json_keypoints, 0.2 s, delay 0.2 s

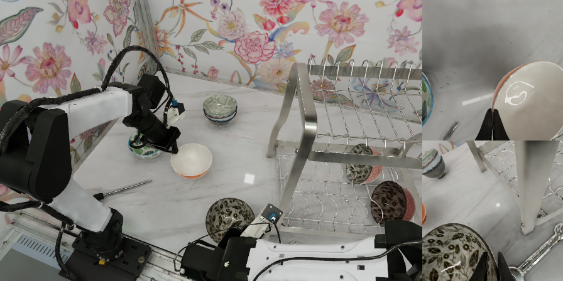R 137 -16 95, 82 2 -58, -19 -94 -29, 12. L 286 254 102, 21 -31 -93, -18 -94 28, 3. Camera -130 -29 717, 60 24 -76, 34 -94 -2
{"right": {"points": [38.8, -17.9, 164.5, 139.8, -1.2, 100.0, 133.8, -31.0, 90.7]}, "left": {"points": [260.2, 291.1, 213.0, 283.7, 242.6, 105.1, 287.8, 264.6, 98.6]}}

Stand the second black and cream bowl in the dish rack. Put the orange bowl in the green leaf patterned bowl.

{"right": {"points": [39.1, -18.1, 163.0, 139.6, -6.3, 97.7, 135.9, -25.1, 91.8]}, "left": {"points": [260.9, 290.9, 214.5, 285.3, 244.0, 106.3, 288.8, 262.9, 100.8]}}
